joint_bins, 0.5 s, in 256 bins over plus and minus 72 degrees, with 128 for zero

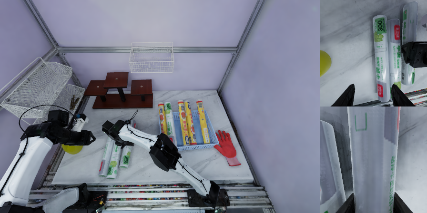R joints 60 147 134 -71 13 62, 291 128 27, 23 -2 -97, -5 -100 1, 47. L joints 9 67 63 -68 14 9, 243 300 170, 32 -20 -93, -7 -98 19, 57. Camera -50 -61 793, 63 -1 -78, -2 -100 0

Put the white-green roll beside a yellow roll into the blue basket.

127 126 145 109 129 127 11 122 125 122 133 123 121 164
